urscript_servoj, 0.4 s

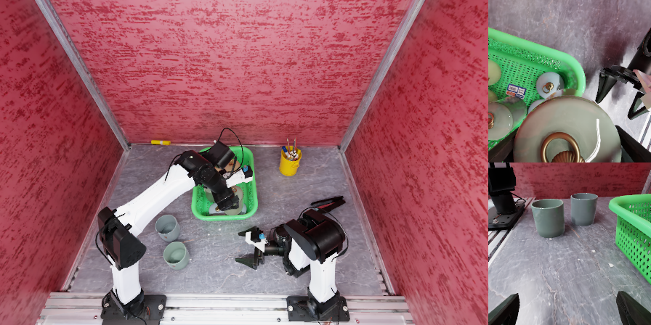R joints 29 113 11 83 -54 -15, 189 -45 60, 9 97 -22, 100 -9 -1, 88. L joints -40 111 113 -72 14 25, 312 -10 222, 11 -40 -91, -93 -37 5, 82. Camera -96 -51 923, 62 0 -78, 1 -100 1
servoj([0.5096, 1.9733, 0.1880, 1.4413, -0.9354, -0.2555]) # right
rq_move(2) # right
servoj([-0.6954, 1.9389, 1.9772, -1.2482, 0.2369, 0.4351]) # left
rq_move(19) # left

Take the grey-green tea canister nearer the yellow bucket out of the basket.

rq_move(0) # right
servoj([-0.7768, 1.6682, 1.6552, -1.1604, 0.2056, 0.4335]) # left
rq_move(137) # left
